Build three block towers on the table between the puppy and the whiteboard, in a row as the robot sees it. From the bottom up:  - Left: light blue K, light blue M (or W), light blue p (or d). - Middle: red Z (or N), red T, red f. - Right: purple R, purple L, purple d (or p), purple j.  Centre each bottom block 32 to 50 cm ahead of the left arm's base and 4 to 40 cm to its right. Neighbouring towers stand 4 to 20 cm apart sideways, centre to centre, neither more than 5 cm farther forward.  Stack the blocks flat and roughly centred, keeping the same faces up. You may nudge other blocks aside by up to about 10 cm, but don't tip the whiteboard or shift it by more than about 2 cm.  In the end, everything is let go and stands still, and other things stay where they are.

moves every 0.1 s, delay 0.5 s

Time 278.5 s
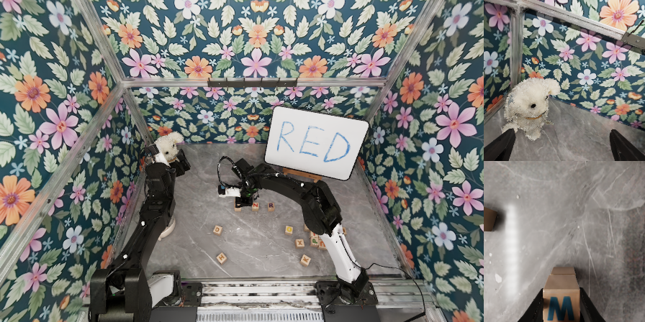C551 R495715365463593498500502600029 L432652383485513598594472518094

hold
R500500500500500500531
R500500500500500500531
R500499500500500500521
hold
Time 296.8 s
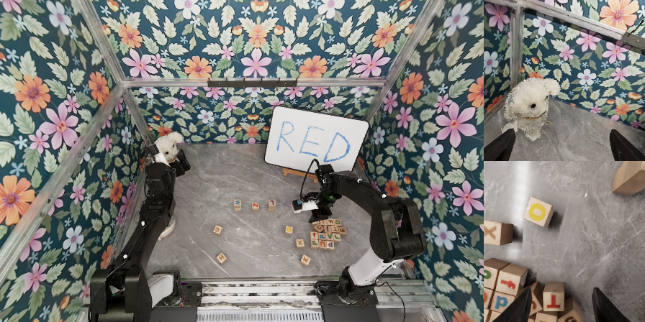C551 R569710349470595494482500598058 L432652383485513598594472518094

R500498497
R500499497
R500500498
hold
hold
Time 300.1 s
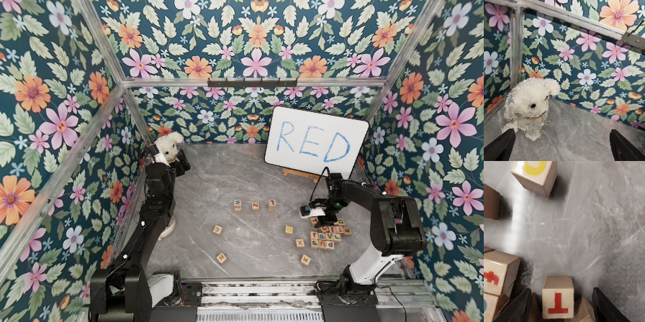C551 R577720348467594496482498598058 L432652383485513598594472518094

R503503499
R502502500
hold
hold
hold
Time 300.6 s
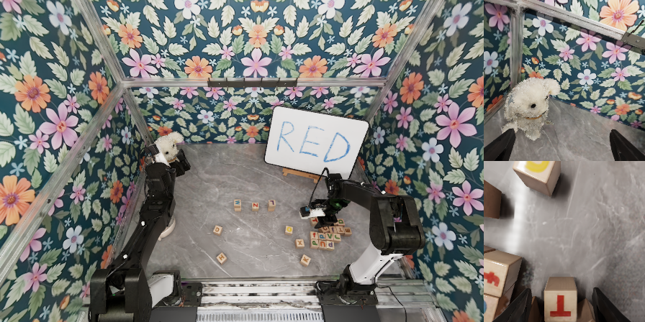C551 R578721347467594494482500598058 L432652383485513598594472518094

hold
R500500501500500500460
R500500501500500500460
R500500502500500500476
R499500501500500500489
R499500501500500500489
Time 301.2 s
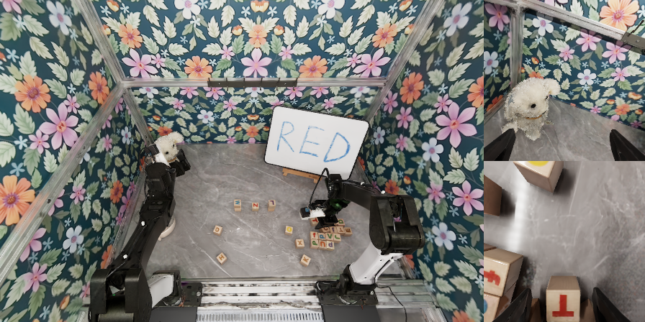C551 R578722347469595493482501598058 L432652383485513598594472518094

R499500500500500500489
R499491500
R499482501
R496469501
R493457504
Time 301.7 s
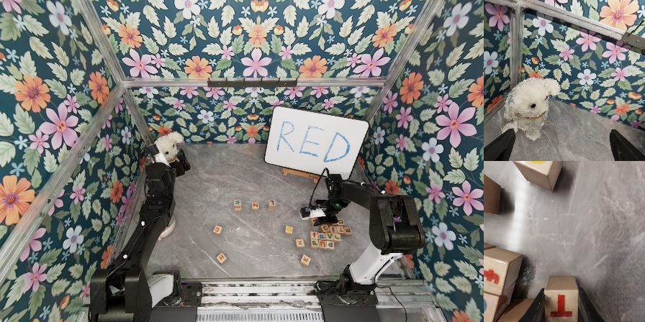C551 R578722347469595494482501598029 L432652383485513598594472518094

R486452506502501500490
R478452505501502500490
R469461504500504501490
R465468504499505501490
R462475507500507501490
R460479510500507501490
R459484513500508501490
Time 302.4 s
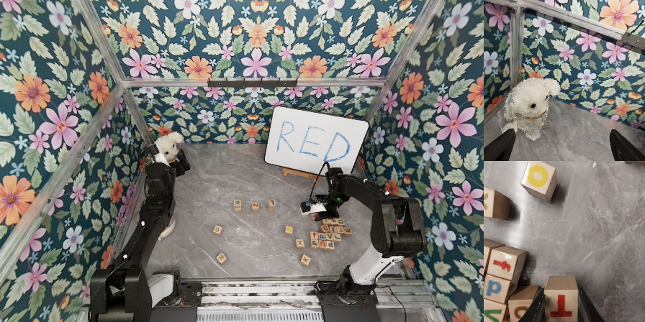C551 R575711350469595494481500598029 L432652383485513598594472518094

R459488514500508501490
R459490514500509501490
R459489516501509501490
R457488519502509501490
R457487521503508501490
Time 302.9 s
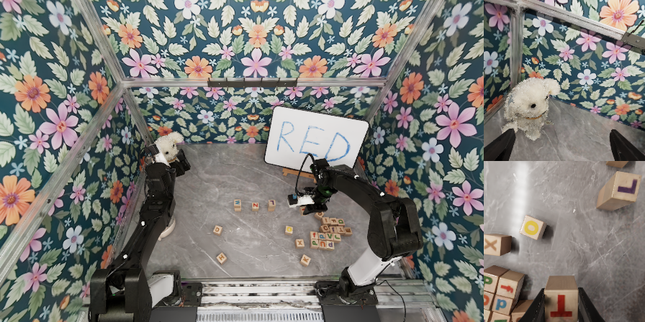C551 R562704352469595494483501599029 L432652383485513598594472518094

R457488520503508502490
R457488519503508502490
R457489519502508502490
R456491519502508502490
R470492514502506501490
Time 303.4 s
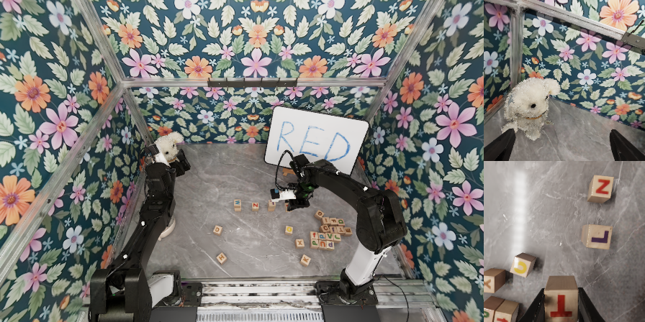C551 R545703356470595494489503599029 L432652383485513598594472518094

R474497510502506501490
R477499510502505501490
R474500511502505502490
R479498510502503502490
R484499509503503502490
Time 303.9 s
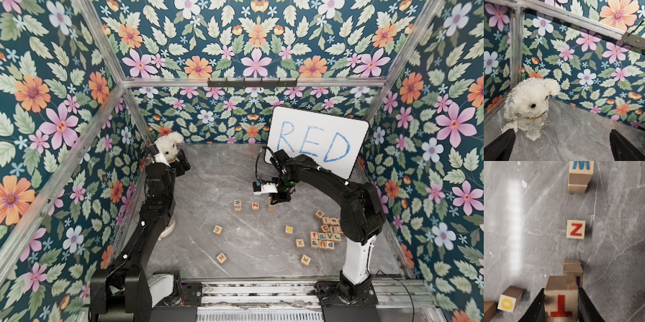C551 R530702362469595496494502600029 L432652383485513598594472518094

R487500509504503503490
R487501509504502503490
R487503508504501503490
R489505506503501502490
R489506506503501502490
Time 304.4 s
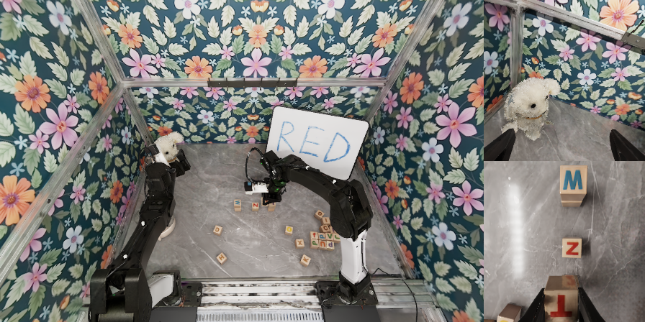C551 R524705363471596495499505600029 L432652383485513598594472518094

R490506505502501502490
R491506504
R492504503
R493501502
R493499502
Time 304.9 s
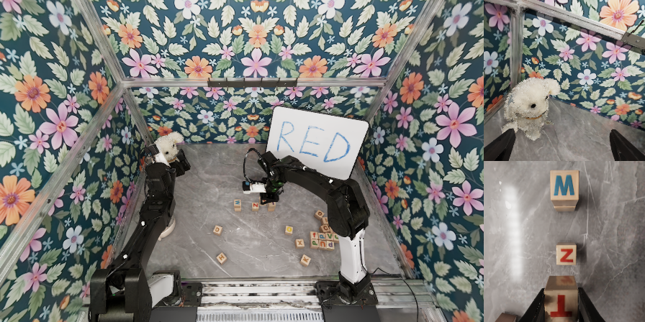C551 R521707365470595498500503600029 L432652383485513598594472518094

R494499501
R494498501
R494499501
R495498501
R497498501
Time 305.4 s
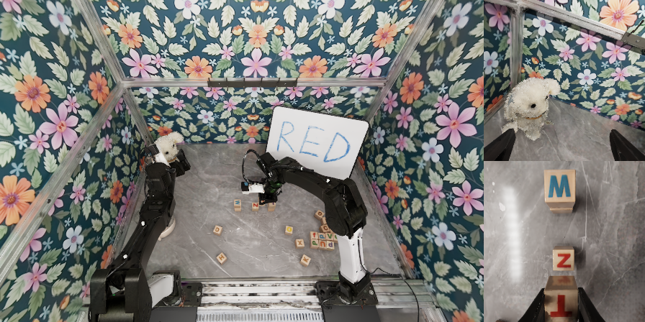C551 R520709365470595498501503600029 L432652383485513598594472518094

R499498501
hold
hold
hold
R495499500
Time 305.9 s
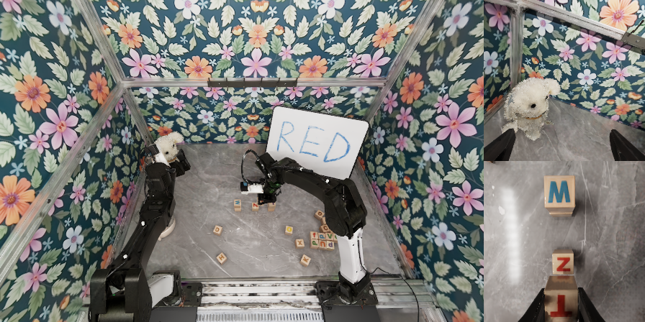C551 R519709365469595499501502600029 L432652383485513598594472518094

R490500500
R487503501501500501490
R486505502
R489504505
R493505506
R495506506
R496505505
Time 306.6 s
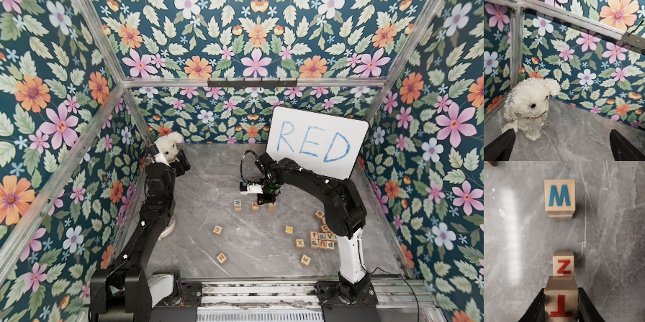C551 R518709365469595499501502600029 L432652383485513598594472518094

R497507504
R498510503
R499510501
R500509500
R500506500
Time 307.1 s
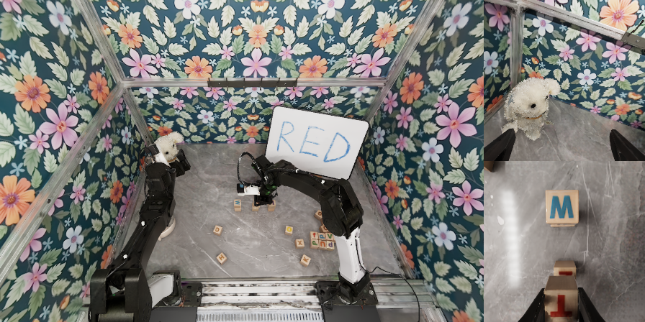C551 R515711365468595499501501600029 L432652383485513598594472518094

R500505501
R500505501
R500504500
R500502500
hold
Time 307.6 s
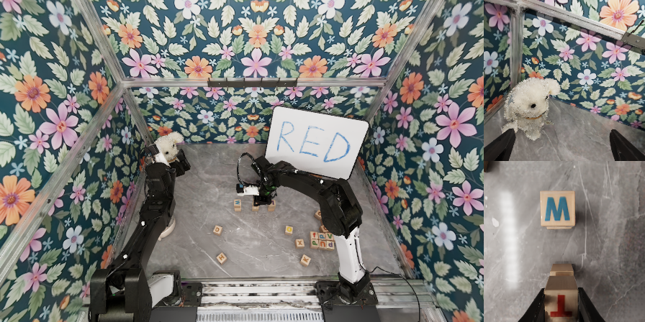C551 R515713366467595500501500600029 L432652383485513598594472518094

hold
hold
R500499500500500500531
R500499500500500500531
R500499500500500501521
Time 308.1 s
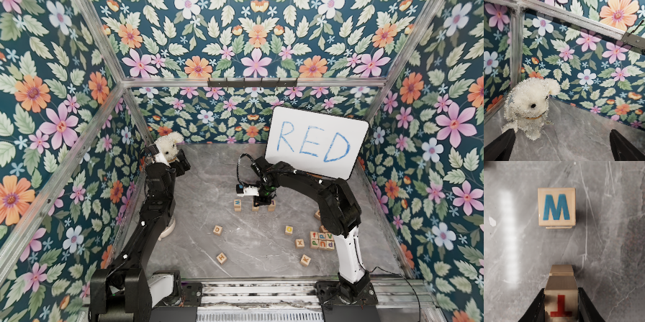C551 R515714366468595500501501600029 L432652383485513598594472518094

hold
hold
hold
R500490500
R500481499
R504468497
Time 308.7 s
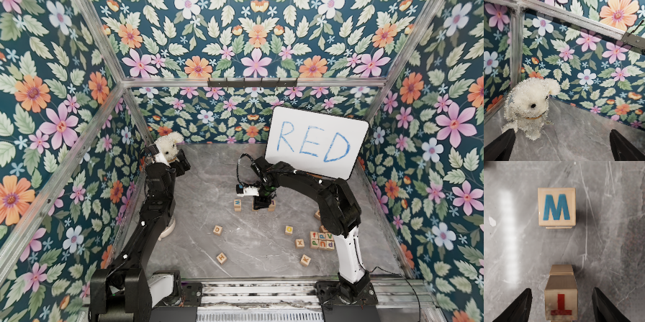C551 R515714366468595500501501600058 L432652383485513598594472518094

R506455497501501501500
R515451492501504501500
R524449488502506502500
R533459484502508502500
R541474480501509501500
R544489479500510500500
R542496480500510500500
R538495484502510501500
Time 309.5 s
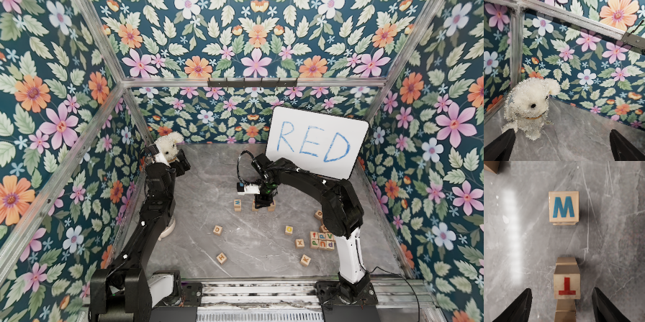C551 R516707364469595499502502600058 L432652383485513598594472518094

R537494487504511502500
R537493488505511502500
R537494487505511502500
R537495487505510502500
R537496487504510502500
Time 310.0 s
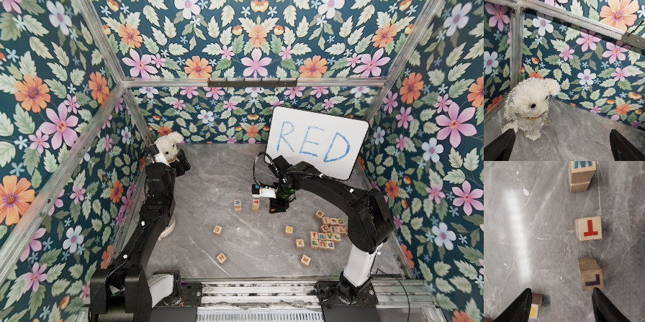C551 R534702353471596500514504599058 L432652383485513598594472518094

R538497486504510501495
R537498486504509501495
R537498484503509501500
R537499484503508501500
R537499483503508501500
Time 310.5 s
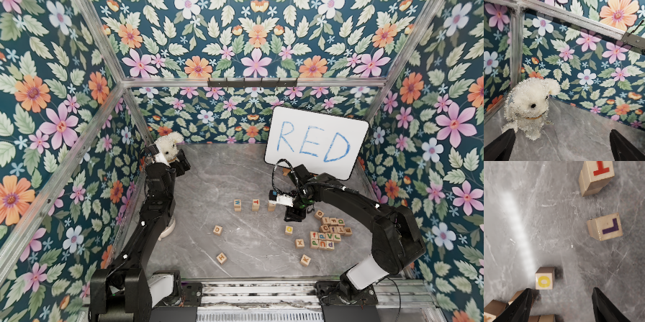C551 R547703346470595505526503597058 L432652383485513598594472518094

R537500480502507501500
R537501478502506501500
R536502477501505501500
R535502475500505501500
R534502475500505502500
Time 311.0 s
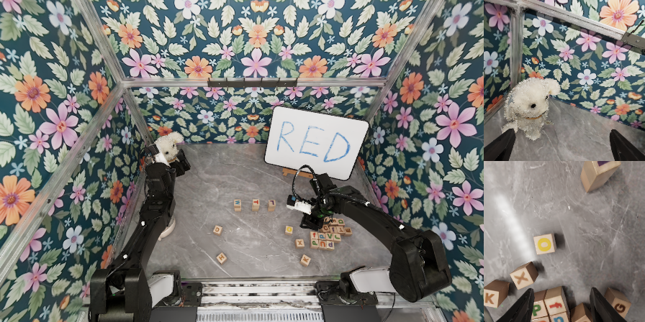C551 R563704340471595511540502592054 L432652383485513598594472518094

R533503474500504502500
R532503474500503502500
R518502480
R515502482500499502500
R513503483500499502500
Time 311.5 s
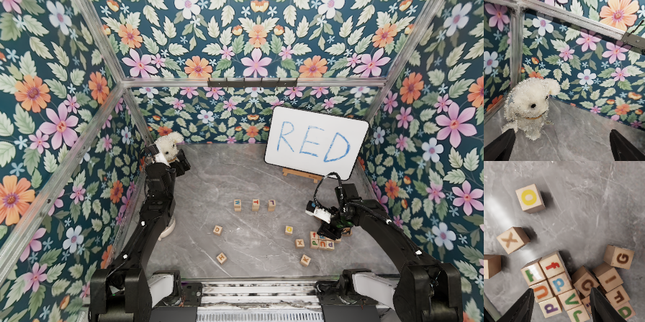C551 R582706332475595517554499584054 L432652383485513598594472518094

R516503483500501502500
R509502486
R505503489501498503500
R503504490501498503500
R504504491
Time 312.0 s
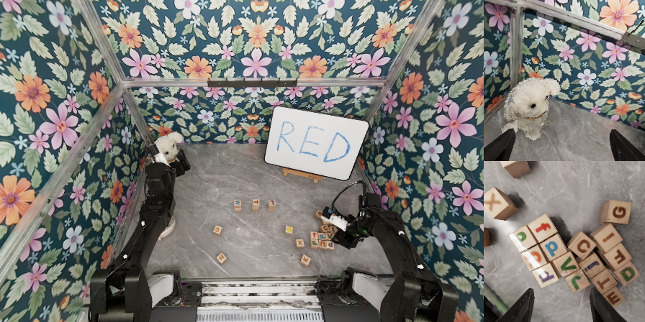C551 R594708326477595519561499579054 L432652383485513598594472518094

R502504492501499502500
R502504494
R501504494
R502503495501499502500
R502503496
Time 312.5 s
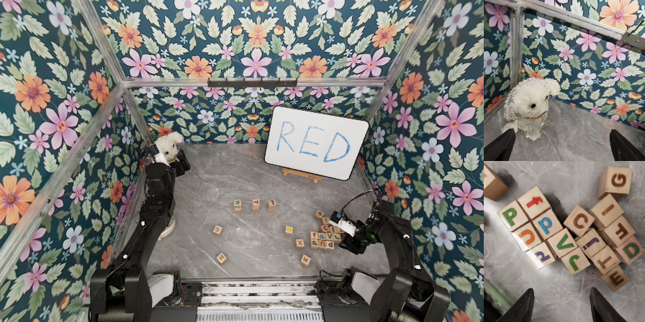C551 R599710323477595520564499577054 L432652383485513598594472518094

R500502497
R498501498502499502500
R496500499502499502500
R496499499502499503500
R496498499
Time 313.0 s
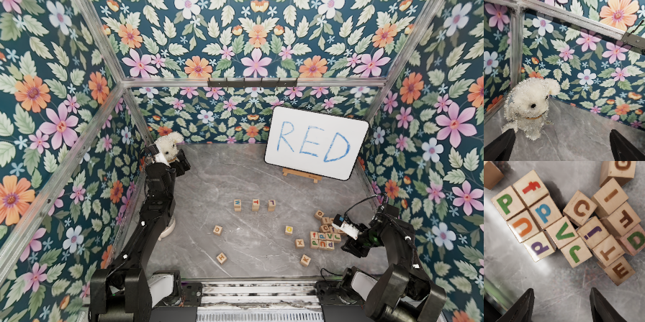C551 R602711321478595520564499577054 L432652383485513598594472518094

R496498499
R496498499
R497499498
R497499498
R498500498
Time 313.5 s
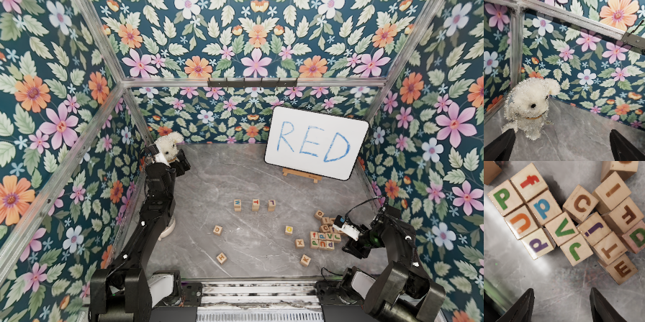C551 R602712321477595520564500577054 L432652383485513598594472518094

R499500498
hold
hold
hold
hold
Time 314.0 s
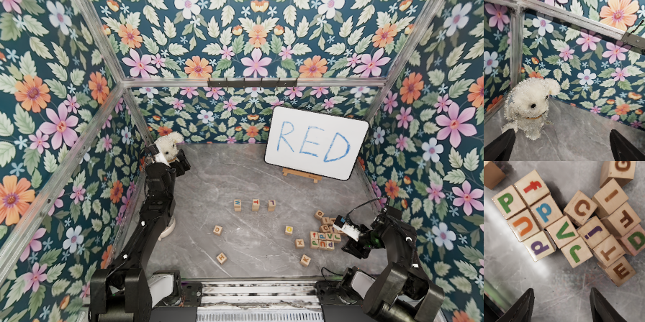C551 R601712321475594521563499577054 L432652383485513598594472518094

R496500499499508500500
R491500497499516500500
R488500496499523500500
R488500496499527500500
R490501496498530500500
R492502496497532500500
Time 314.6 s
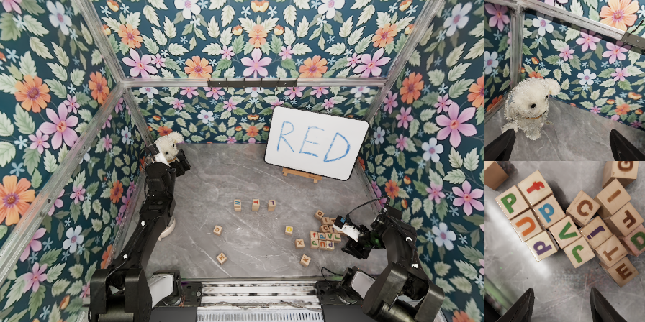C551 R601712320475594521564500577054 L432652383485513598594472518094

R493502496497533499500
R494502496497534499500
R499501498498527499500
R502501499498527498500
R503501500498526498500
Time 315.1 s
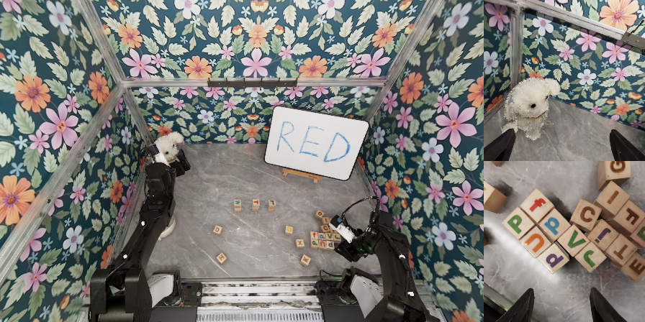C551 R595711318479594528579500561054 L432652383485513598594472518094

R500501500500524497500
R501500501501525497500
R502500502501525497500
R503499503501525497500
R505499504502522497500
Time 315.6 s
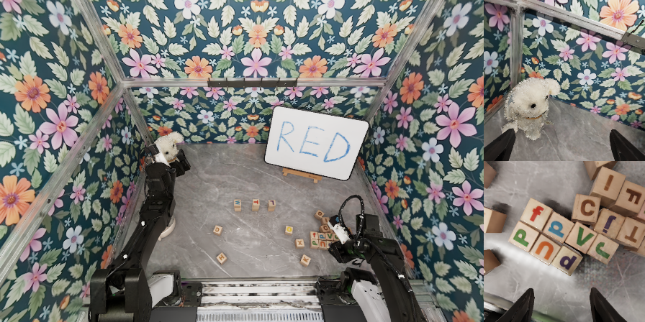C551 R590712316486594530593502537054 L432652383485513598594472518094

R507498506503517497500
R508498507504513497500
R507497508504508497500
R506497508504505497500
R506497508504504496500
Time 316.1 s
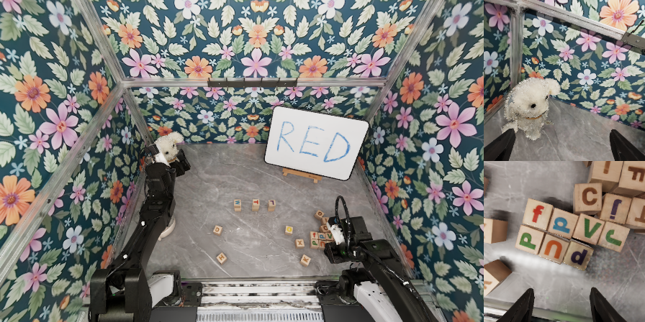C551 R586712314491595529598503518054 L432652383485513598594472518094

R504497508504502497500
R503497507504501498500
R501498506
R500498504
R500499502
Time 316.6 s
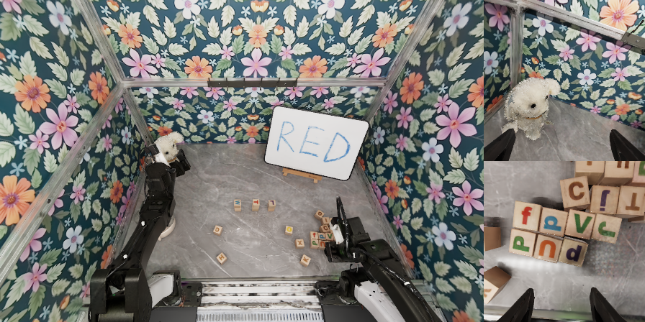C551 R587712314495596529600503507054 L432652383485513598594472518094

hold
hold
hold
hold
R499507500
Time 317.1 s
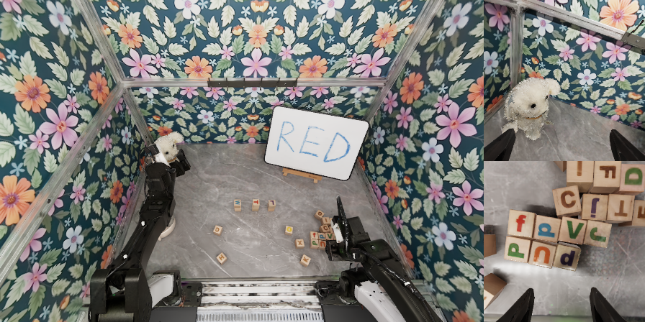C551 R588712315498595532600500505054 L432652383485513598594472518094

R499513501
R499518501
R499518501
R498515503
R498514503
R498512503
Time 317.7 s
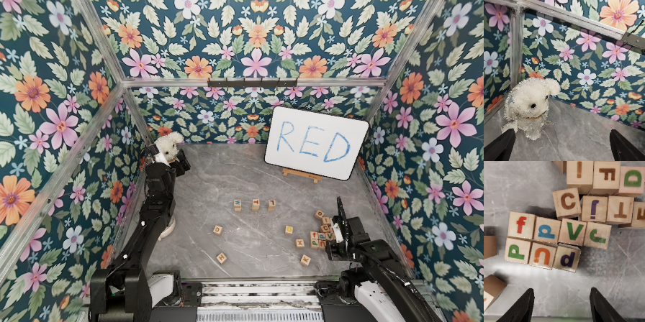C551 R588713316498594533600500505054 L432652383485513598594472518094

R499512502
R499507506500504501500
R500504509500508501500
R501501512500512500500
R502499513501513500500
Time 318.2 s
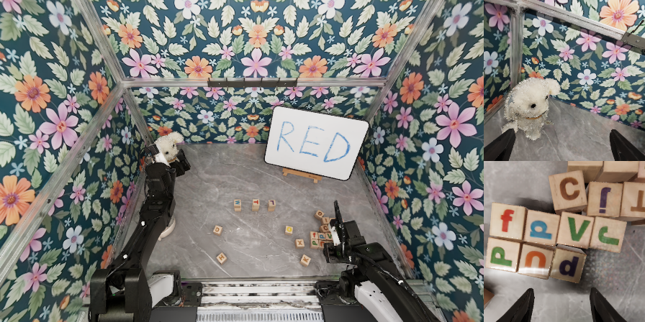C551 R588719315498595532600500505054 L432652383485513598594472518094

R502497514502512500500
R502495515503513500500
R502493517504513500500
R502492518504513500500
R501491516504510500500
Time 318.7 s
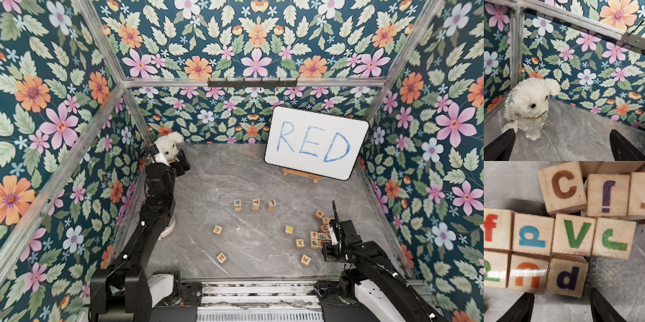C551 R588723317500595530600500499054 L432652383485513598594472518094

R500491513504506500500
R500492510504504500500
R500492509503502500500
R499493508503502500500
R499493508503501500500
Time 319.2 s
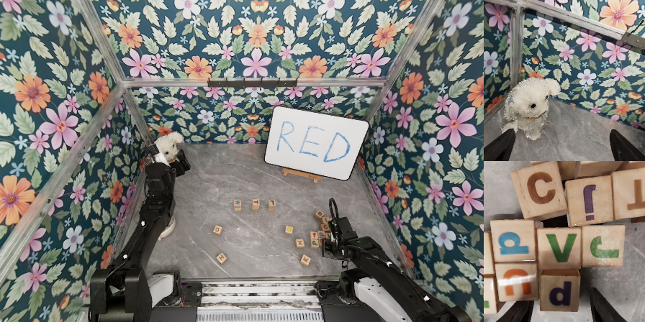C551 R589724319505596529599499485054 L432652383485513598594472518094

R500494507
R500496504
R500498502
hold
hold
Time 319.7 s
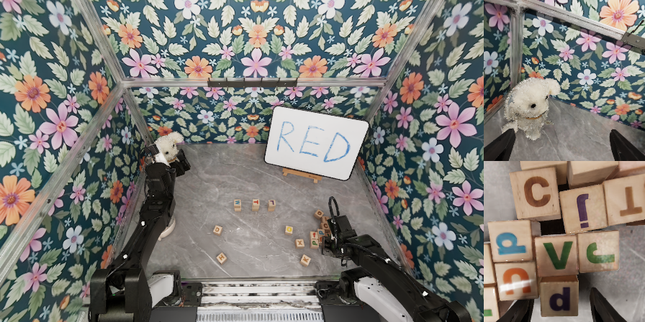C551 R589723320506595529598500481054 L432652383485513598594472518094

hold
hold
R500500499500500500463
R500500499500500500463
R500501499500500500479
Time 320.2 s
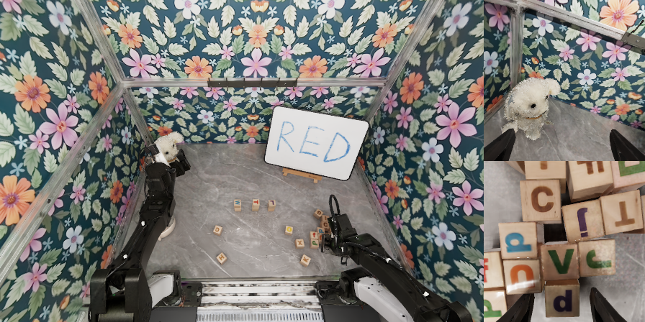C551 R589722322506595531598500481054 L432652383485513598594472518094

R500501499499500500489
R500501499499500500489
R500501499500500500489
R500490500
R500481499
R500468498
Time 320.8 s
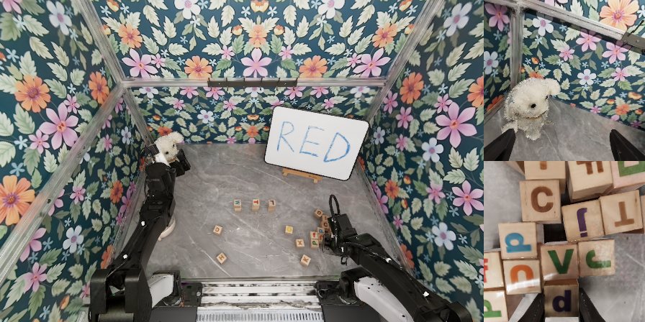C551 R589722322506595532598500481029 L432652383485513598594472518094

R501461497
R496463497497499499490
R491468497495499499490
R481481503494498499490
R475492509494498499490
R471499515495499499490
R469498520498499499490
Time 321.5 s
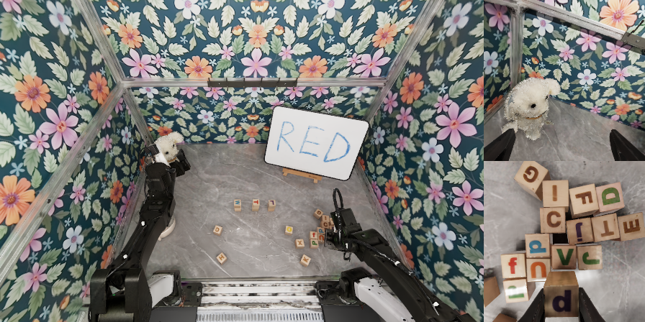C551 R588711325505593536598502481029 L432652383485513598594472518094

R467494526
R466492529503500501490
R466493530503500501490
R466495529502499501490
R465495528502498500490
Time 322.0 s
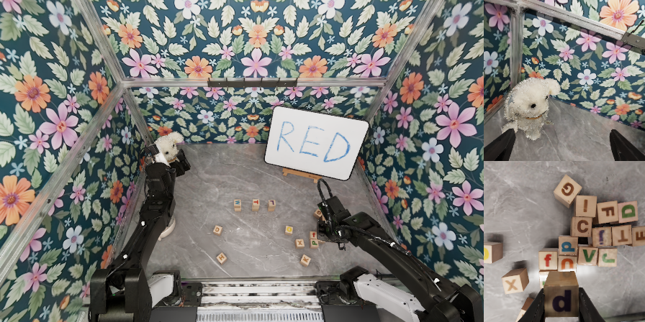C551 R579704328504595529599499488029 L432652383485513598594472518094

R465495527501498500490
R466495527501497500490
R466496526
R467497526501497499490
R467497524500497499490
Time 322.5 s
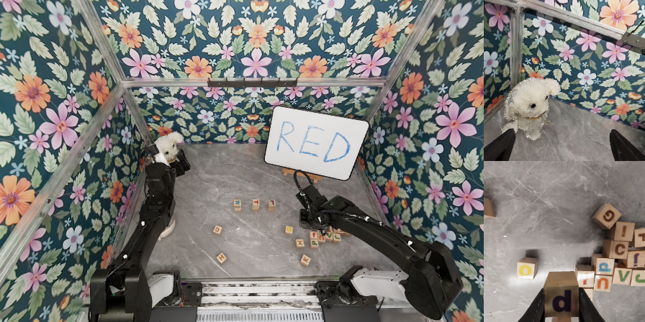C551 R563702340503595530600500491029 L432652383485513598594472518094

R479499516
R482500513499498499490
R485501510499498498490
R483501512499498498490
R487503508498498497490
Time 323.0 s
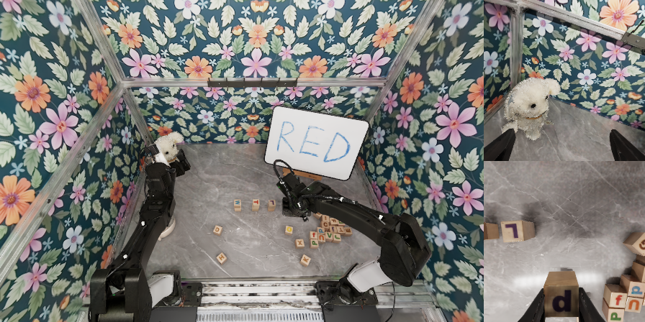C551 R549699351501595532600501496029 L432652383485513598594472518094

R492506505498499497490
R494508503498499497490
R495509502498499497490
R495509503498499497490
R495508503498499498490
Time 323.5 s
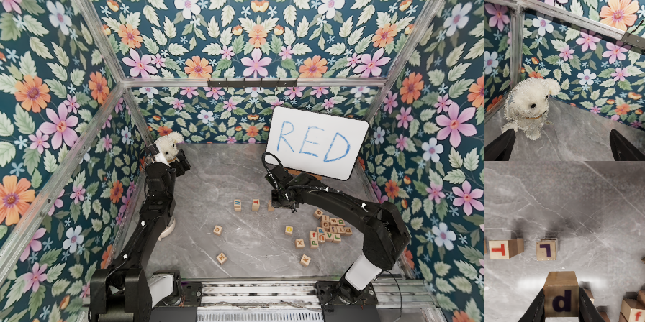C551 R539698358498594533600503499029 L432652383485513598594472518094

R495507504
R494507503
R495507503
R497507500
R499506499
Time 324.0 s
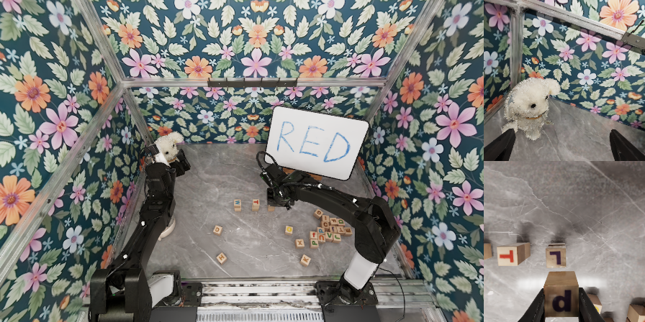C551 R536699360499595532600502500029 L432652383485513598594472518094

R500505499
R500505499
R500505499
R500505499
R500504499
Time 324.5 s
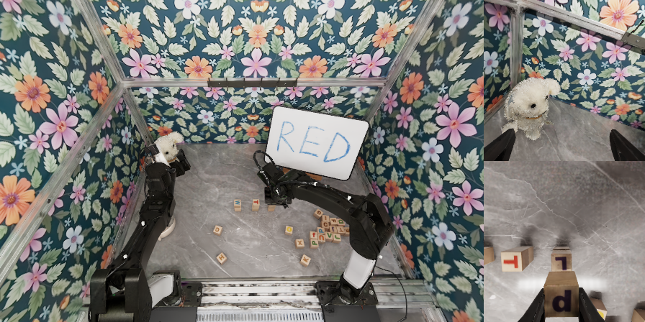C551 R534700362499595532600501500029 L432652383485513598594472518094

R500502499
hold
hold
hold
hold
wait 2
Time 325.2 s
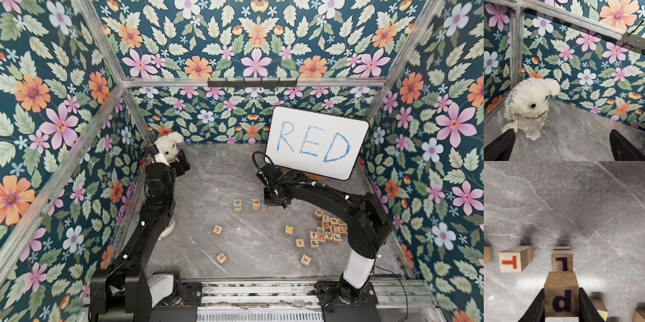C551 R534701361499595531600501500029 L432652383485513598594472518094

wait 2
R500502505
R500504510
R500504511501500500490
R500506510
R501506509
R501507509
R502507508
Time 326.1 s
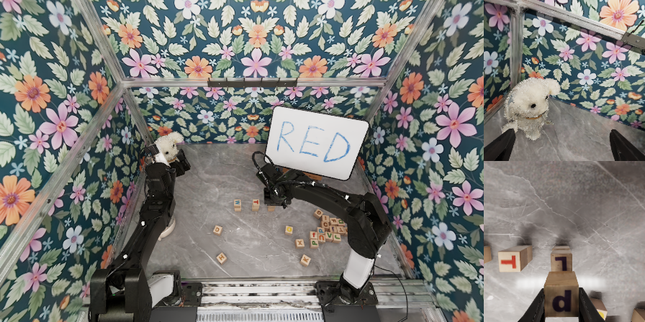C551 R534702362500595531600500500029 L432652383485513598594472518094

R502509506
R503511504
R503511503
R505511501
R505509501
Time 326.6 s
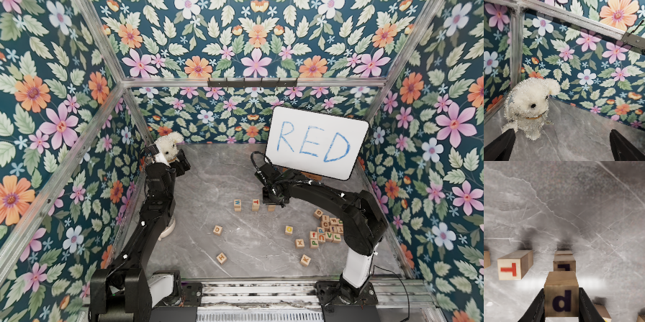C551 R533703363500595531600500500029 L432652383485513598594472518094

R506508501
R506508501
R506508500
R505507500
R502504500
